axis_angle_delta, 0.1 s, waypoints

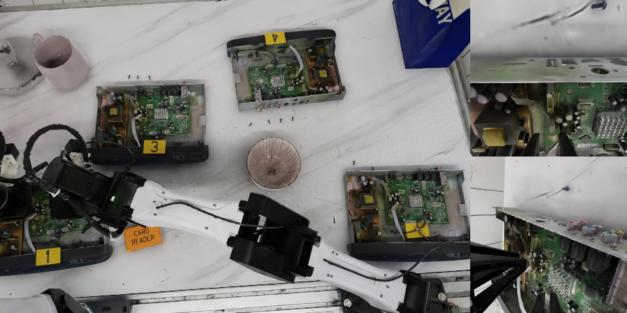R 225 338 56, 11 74 -67, 15 -68 -72, 4. L 218 416 42, -2 -1 -100, 5 -100 1, 18. Camera 39 -1 833, 32 -2 -95, -7 -100 0

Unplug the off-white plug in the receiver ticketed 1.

right position: -0.1 1.2 -0.8; rotation: 0.69 -0.29 -0.66 0.5; gripper: 0.0
left position: 0.1 -0.2 -0.9; rotation: 0.44 -0.85 0.30 0.5; gripper: 1.8
